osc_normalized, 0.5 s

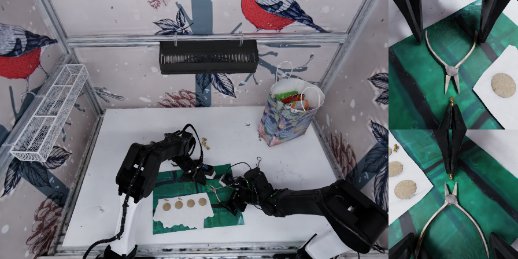R 250 -67 19, 37 62 -69, 86 -52 0, 92. L 305 27 18, -35 -58 -74, -86 51 1, 4. Camera -123 64 886, 64 0 -77, -2 -100 -1

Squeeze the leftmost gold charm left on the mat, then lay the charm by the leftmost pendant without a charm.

[0.001, 0.002, 0.000, 0.000, 0.000, 0.000, -0.99, -0.005, -0.022, -0.007, 0.098, -0.060, 0.008, 0.99]
